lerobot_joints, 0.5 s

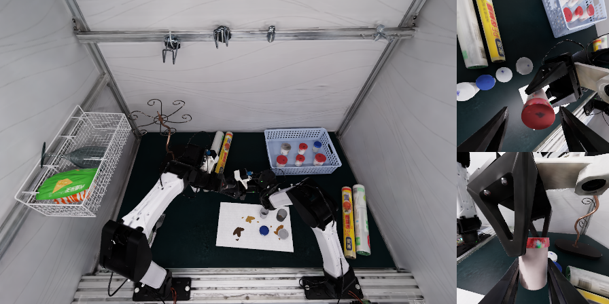R joints 32 131 65 78 -61 6, 340 89 141, -8 99 10, 100 7 6, 36. L joints -21 90 77 -49 22 -7, 336 112 173, 27 -50 -82, -38 -84 39, 77. Camera -83 62 905, 62 0 -78, -1 -100 -1
{"right_j1.pos": 32.4, "right_j2.pos": 131.2, "right_j3.pos": 64.7, "right_j4.pos": 77.7, "right_j5.pos": -61.3, "right_j6.pos": 6.3, "right_grip.pos": 38, "left_j1.pos": -21.1, "left_j2.pos": 89.9, "left_j3.pos": 76.8, "left_j4.pos": -48.6, "left_j5.pos": 21.9, "left_j6.pos": -6.9, "left_grip.pos": 82}

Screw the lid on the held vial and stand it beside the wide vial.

{"right_j1.pos": 32.3, "right_j2.pos": 131.2, "right_j3.pos": 64.7, "right_j4.pos": 77.7, "right_j5.pos": -60.9, "right_j6.pos": 6.2, "right_grip.pos": 25, "left_j1.pos": -21.2, "left_j2.pos": 88.6, "left_j3.pos": 75.9, "left_j4.pos": -46.4, "left_j5.pos": 21.8, "left_j6.pos": -8.8, "left_grip.pos": 83}
